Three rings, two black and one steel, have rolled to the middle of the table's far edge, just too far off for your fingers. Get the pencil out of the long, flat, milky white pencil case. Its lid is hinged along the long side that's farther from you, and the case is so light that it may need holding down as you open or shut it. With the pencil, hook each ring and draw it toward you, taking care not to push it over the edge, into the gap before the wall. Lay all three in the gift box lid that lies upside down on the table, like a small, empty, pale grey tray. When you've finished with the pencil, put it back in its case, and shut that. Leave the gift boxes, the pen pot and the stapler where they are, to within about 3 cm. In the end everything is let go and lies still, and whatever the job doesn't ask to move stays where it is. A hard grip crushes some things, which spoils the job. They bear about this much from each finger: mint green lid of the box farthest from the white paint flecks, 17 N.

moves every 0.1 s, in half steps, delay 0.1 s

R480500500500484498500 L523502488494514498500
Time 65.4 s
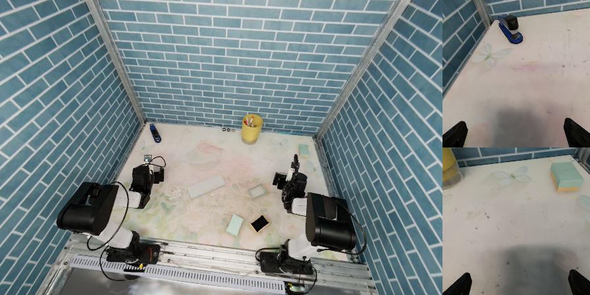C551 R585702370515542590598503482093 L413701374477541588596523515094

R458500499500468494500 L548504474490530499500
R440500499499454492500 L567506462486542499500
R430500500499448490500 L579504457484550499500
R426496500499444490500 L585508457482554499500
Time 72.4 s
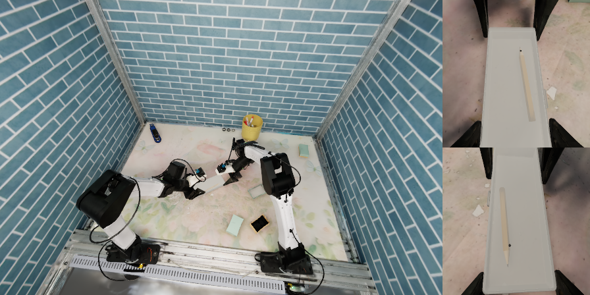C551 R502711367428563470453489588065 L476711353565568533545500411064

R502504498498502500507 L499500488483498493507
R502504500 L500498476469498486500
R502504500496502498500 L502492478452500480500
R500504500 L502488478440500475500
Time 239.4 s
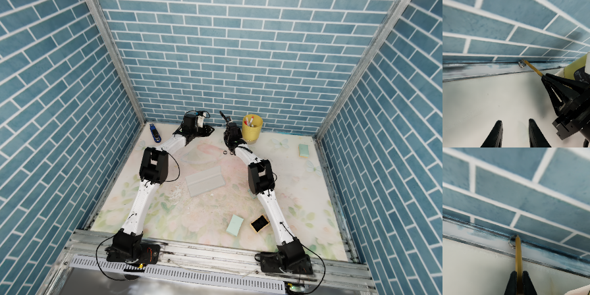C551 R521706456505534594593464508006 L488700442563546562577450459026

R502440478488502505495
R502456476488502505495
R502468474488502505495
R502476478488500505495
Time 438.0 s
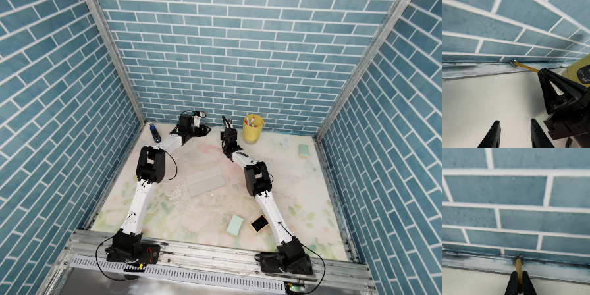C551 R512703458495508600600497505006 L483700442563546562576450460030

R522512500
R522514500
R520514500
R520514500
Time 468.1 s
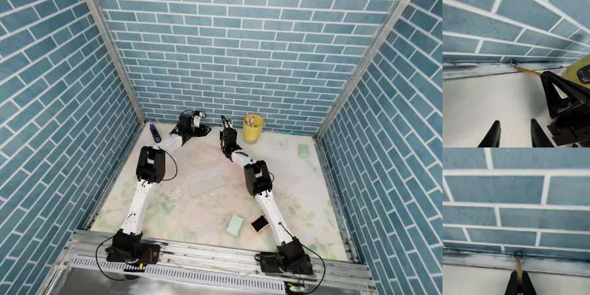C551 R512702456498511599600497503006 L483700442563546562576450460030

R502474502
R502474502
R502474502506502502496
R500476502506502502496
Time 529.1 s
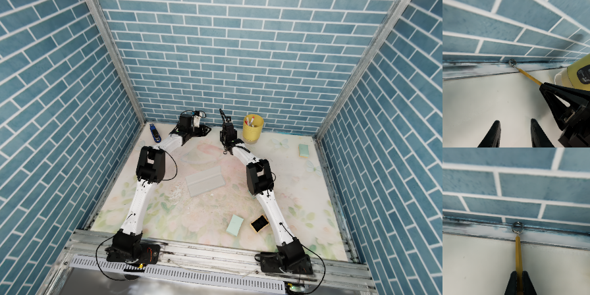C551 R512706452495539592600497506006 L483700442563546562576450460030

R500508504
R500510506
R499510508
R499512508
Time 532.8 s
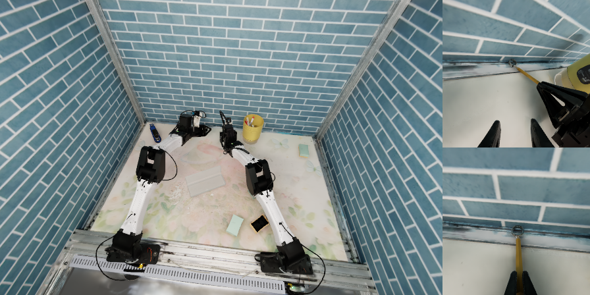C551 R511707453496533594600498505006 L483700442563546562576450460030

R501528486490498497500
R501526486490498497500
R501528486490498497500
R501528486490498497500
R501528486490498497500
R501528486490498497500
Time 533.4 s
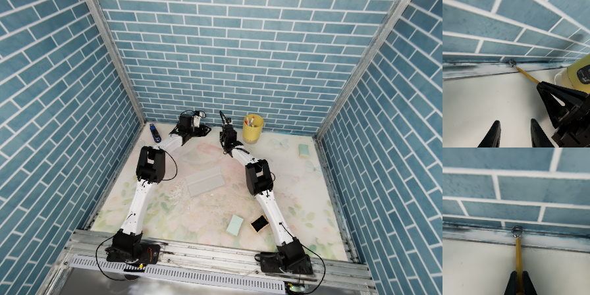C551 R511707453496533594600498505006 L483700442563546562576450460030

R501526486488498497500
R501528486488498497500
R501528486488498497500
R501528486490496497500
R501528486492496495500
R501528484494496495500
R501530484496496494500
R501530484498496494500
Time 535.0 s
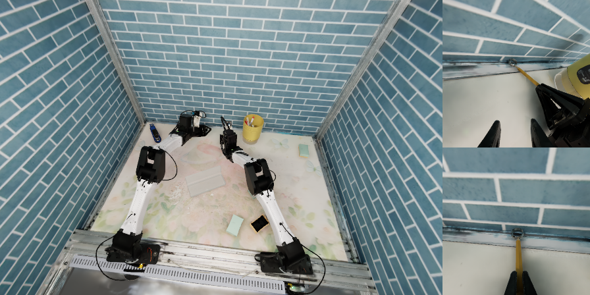C551 R512708452496521598600498505006 L483700442563546562576450460030

R499534482495498492500
R499532484493498493500
R501530486489498493500
R501530486489498493500
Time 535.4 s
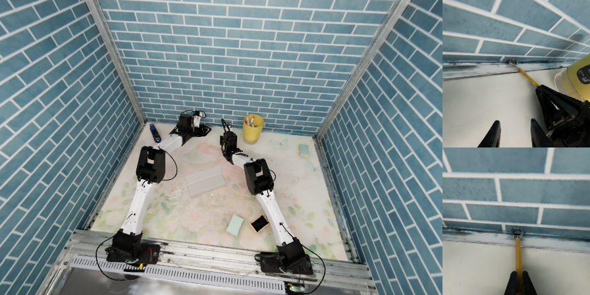C551 R512709452495517598600498505006 L483700442563546562576450460030

R499530486489498493500
R499530486489498493500
R501526488487500493500
R501520490490500495500
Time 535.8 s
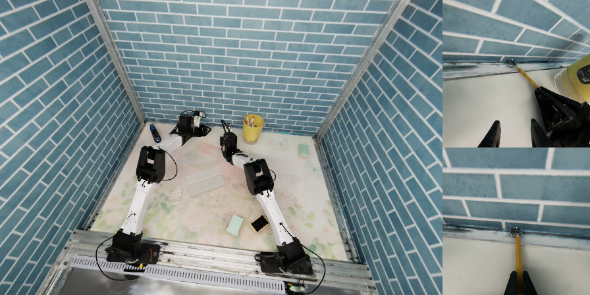C551 R512710451495518598600497506007 L483700442563546562576450460030

R501514492492500495500
R502512494492500497500
R502512496492500497500
R502510496494500496500
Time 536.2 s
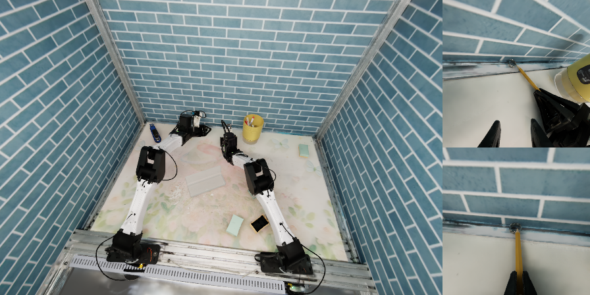C551 R512711451495520598600496506006 L483700442563546562576450460030

R502508498
R502506498
R502504498
R500504498
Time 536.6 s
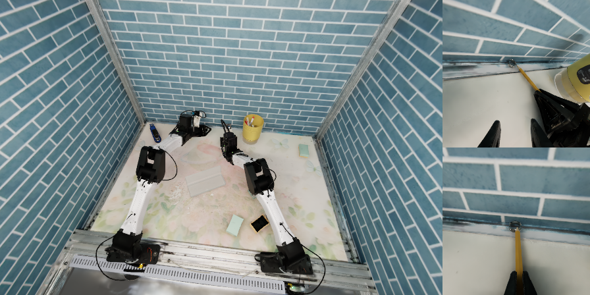C551 R512711450495522598600496506006 L483700442563546562576450460030

R500504500
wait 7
R500494502500502502500
R500488502500502504500
R502472506
R503456510
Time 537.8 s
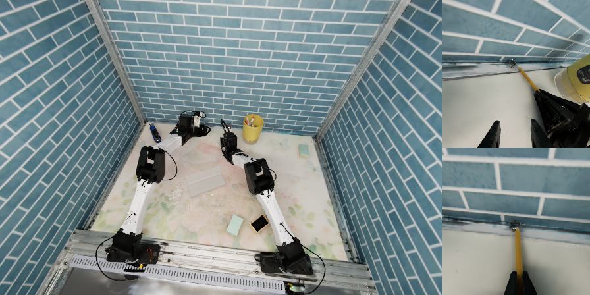C551 R512712450495522597600495506006 L483700442563546562576450460030

R501438516
R502422522
R500408526506502505500
R498396530513500509500
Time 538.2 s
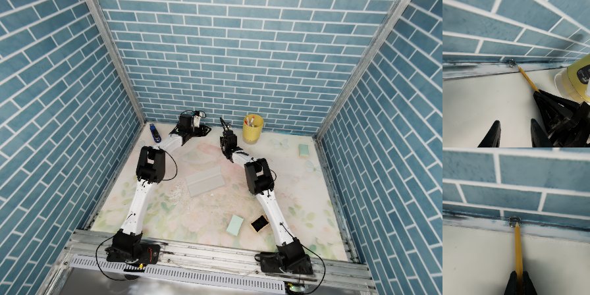C551 R512712451496530595600493507006 L483700442563546562576450460030

R499392532519500511500
R499390534525502512500
R499390534529502514500
R499392534531502514500
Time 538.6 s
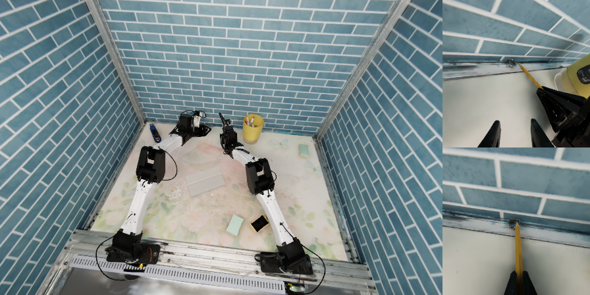C551 R512709451496535593599491508006 L483700442563546562576450460030

R499392534533502515500
R497386536535502515500
R499380538539502517500
R497376538543502517500
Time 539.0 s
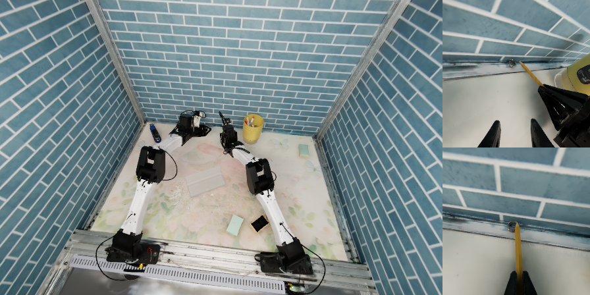C551 R512708452496536593599491508006 L483700442563546562576450460030

R499376536545502516500
R497372538549502516500
R497370538552502518500
R499372538552502518500
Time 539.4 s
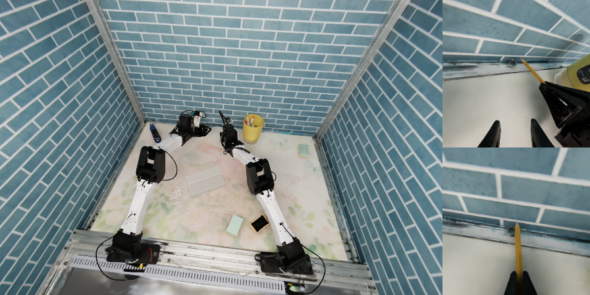C551 R512706453496533594599490508006 L483700442563546562576450460030

R501378534548502518500
R501382532544502519500
R500388530541502517500
R500390528539502517500
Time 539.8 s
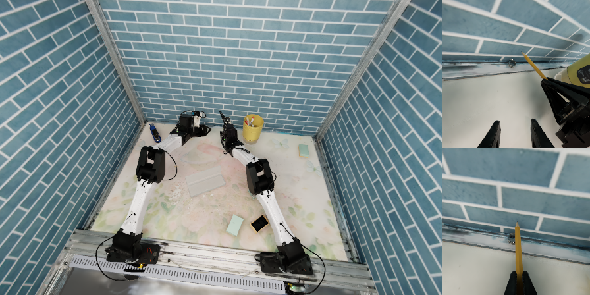C551 R512704454495529595599490508006 L483700442563546562576450460030

R498390528539502517500
R498388528540502519500
R498390526539502517500
R498404522535502515500
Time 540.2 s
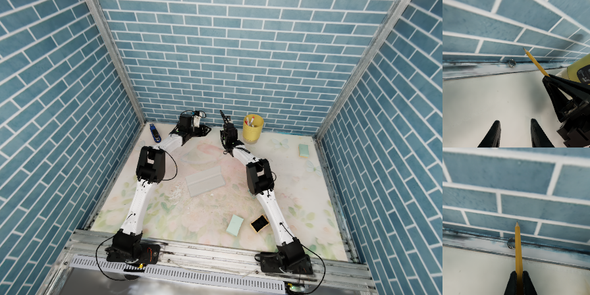C551 R512701455495526597599491507006 L483700442563546562576450460030

R497426514527500512500
R497430514527500512500
R497432514525500512500
R497434512525500512500
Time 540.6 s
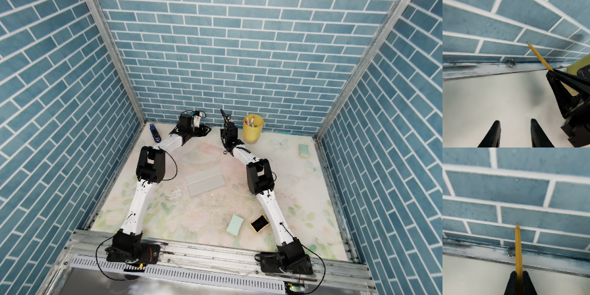C551 R512699456495523597599492507006 L483700442563546562576450460030

R497436512525500510500
R497438512523500510500
R499442510521500508500
R499444510521500508500
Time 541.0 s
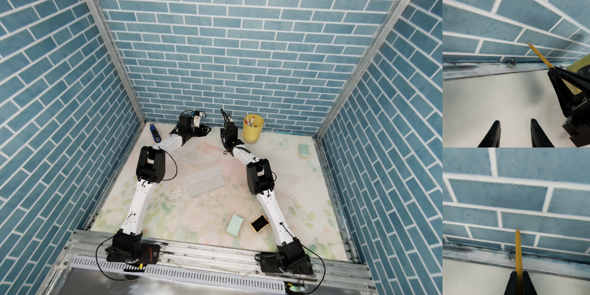C551 R512698456495521598600493507006 L483700442563546562576450460030

R499446510519500509500
R499450508517500507500
R500458506514500505500
R500462506512502505500
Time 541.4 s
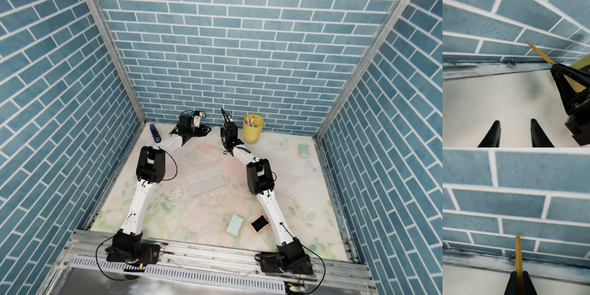C551 R512696457495518598600494506006 L483700442563546562576450460030

R500470504508502503500
R502478502
R502490500
hold
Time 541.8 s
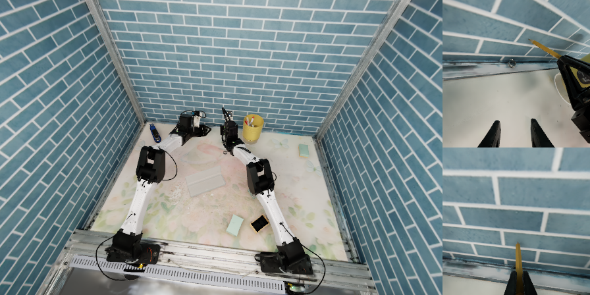C551 R512691458494511599600497506007 L483700442563546562576450460030

hold
R502506498
R502506498
R502506498
R502506498
R502506498
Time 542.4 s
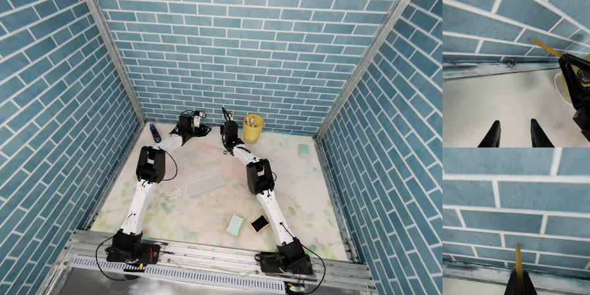C551 R512690458494511599600497506006 L483700442563546562576450460030

R502506498
R502506498
R500506498
R498502498
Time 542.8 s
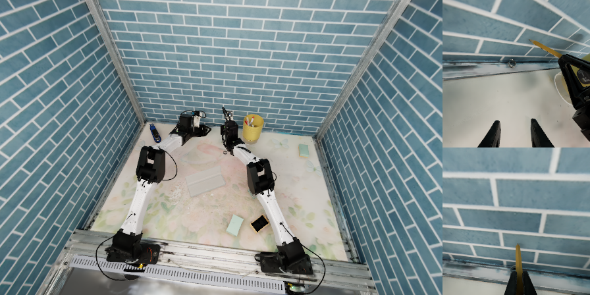C551 R512691458495512599600497505006 L483700442563546562576450460030

R496500498
R496498498
R494496498
R496496498
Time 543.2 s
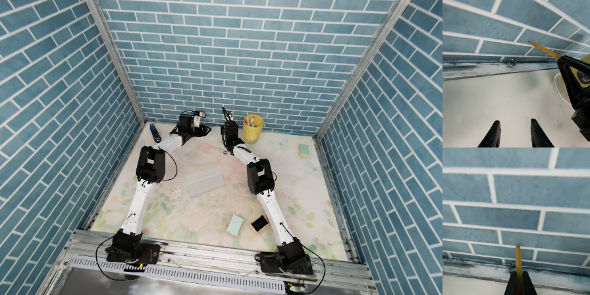C551 R513692458495513599600496505006 L483700442563546562576450460030

R496498498
hold
R496502498
R498506500
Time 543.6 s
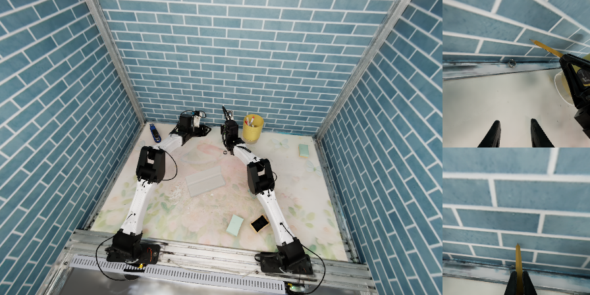C551 R513691458495512599600496505006 L483700442563546562576450460030

R500506500
R498502496498498500504
R493498493
R489510487492498499500
R485524483488500499500
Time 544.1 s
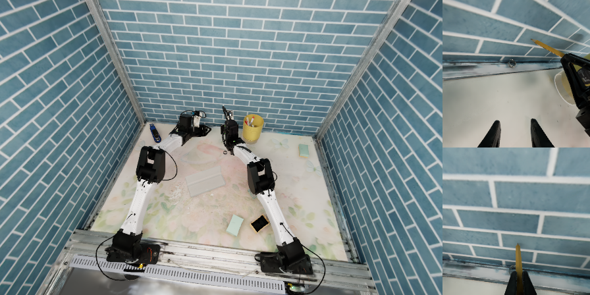C551 R513690457495512599600496505006 L483700442563546562576450460030

R482546481484500499500
R478566476482500499500
R478580476484498497500
R482576477486498497500
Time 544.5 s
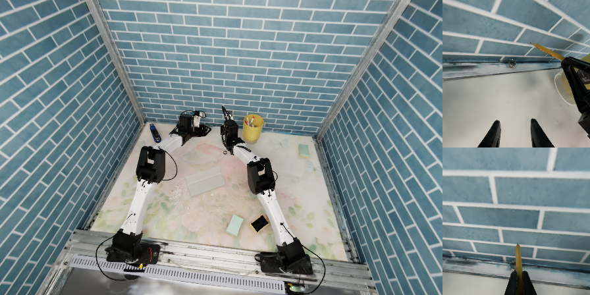C551 R512692456496516599600497505006 L483700442563546562576450460030

R489554483492498499500
R495538488
R497530492
R498520494
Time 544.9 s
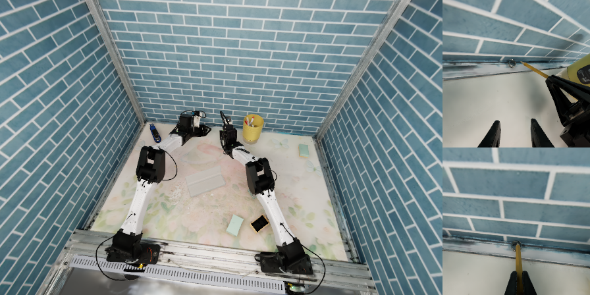C551 R511701453496522597600495505006 L483700442563546562576450460030

R498516496
R500518496
R500516496
R502518498
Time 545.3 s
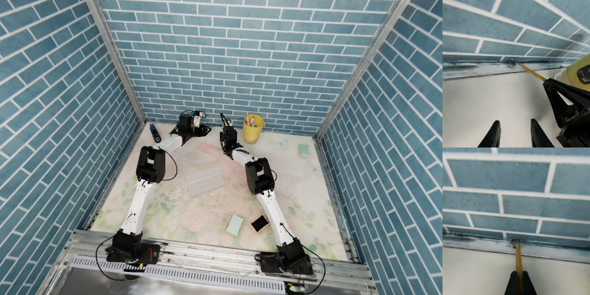C551 R512703453496522597600496505006 L483700442563546562576450460030

R500518498
R500518498
R498522498
R498524496
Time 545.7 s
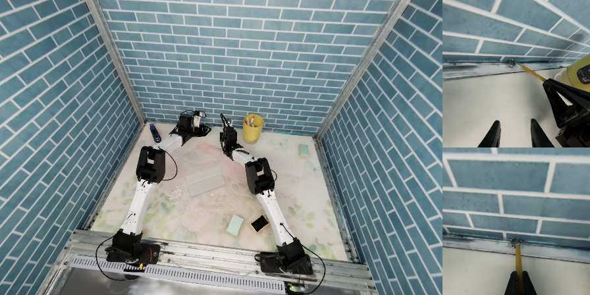C551 R511703453496521598600496505006 L483700442563546562576450460030

R498524496
R500526496
R500526496
R500528496
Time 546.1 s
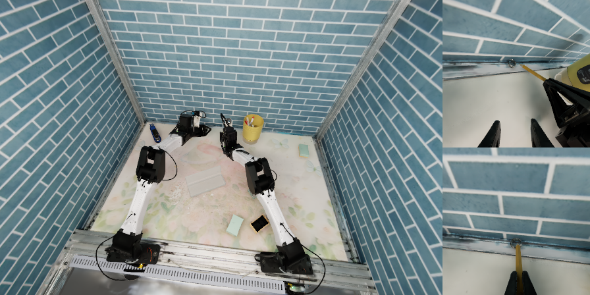C551 R512703453496520598600496505006 L483700442563546562576450460030

R498524498
R498518498
R498518498
R500518498
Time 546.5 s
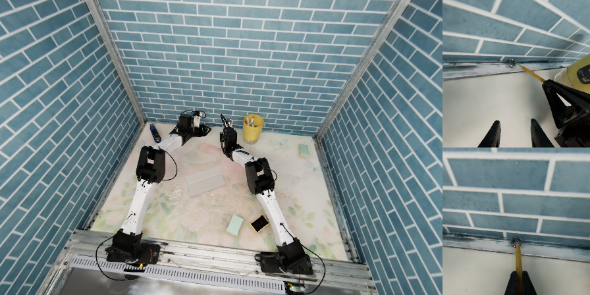C551 R511703452495520598600497505006 L483700442563546562576450460030

R500520498
R500518498
R500516500
R500516500
R500516500
R500516500
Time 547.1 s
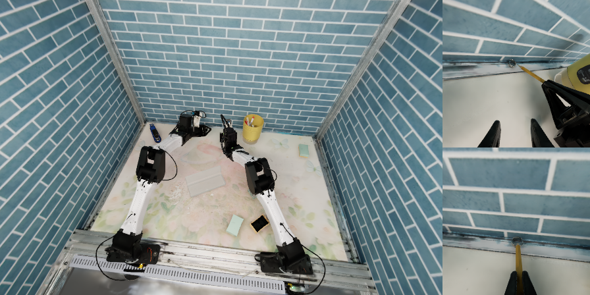C551 R511704452495520598600497506006 L483700442563546562576450460030

R500514500
R500506500
hold
hold
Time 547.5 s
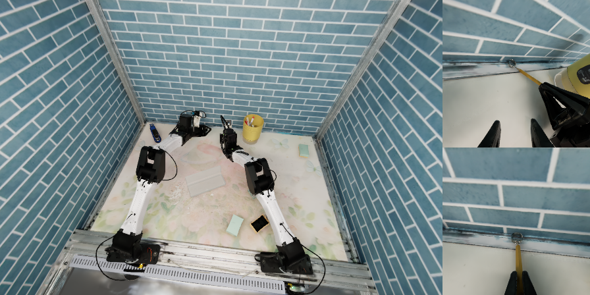C551 R511706452495521598600496506006 L483700442563546562576450460030

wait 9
R500496500
R496494500
R494492500
R494492502
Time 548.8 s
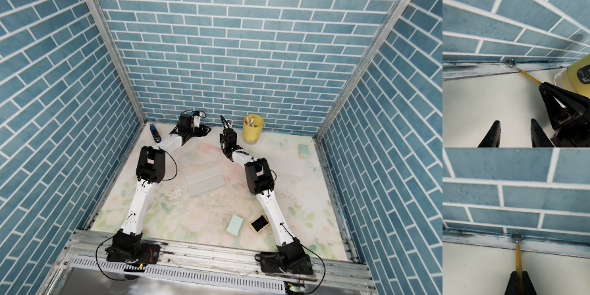C551 R511705452495521598600496506006 L483700442563546562576450460030

R494498500
R494504498
R496512496
R496514496
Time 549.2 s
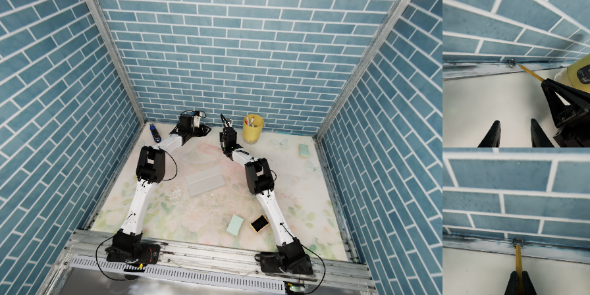C551 R511703453495520598600497506006 L483700442563546562576450460030

R496516496
R496514496
R496508498
R496502498
